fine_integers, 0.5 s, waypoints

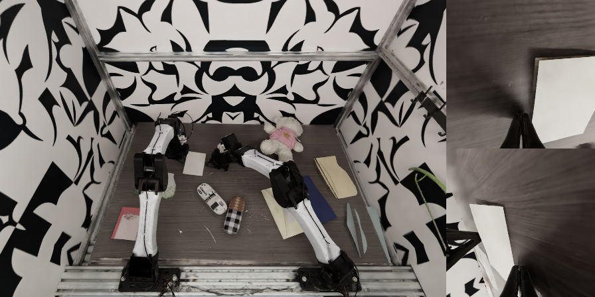R 487 126 11, 16 73 -66, -17 -64 -75, 0. L 501 252 17, -3 -17 -99, -10 -98 17, 0. Camera -123 66 904, 62 -1 -78, 0 -100 1
48655,12598,1108,-22753,2808,-1006,0,50079,25212,1744,29681,-1458,-281,0

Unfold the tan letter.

48766,12547,602,-22741,2787,-1090,0,49855,22356,1734,29669,-1438,-213,0
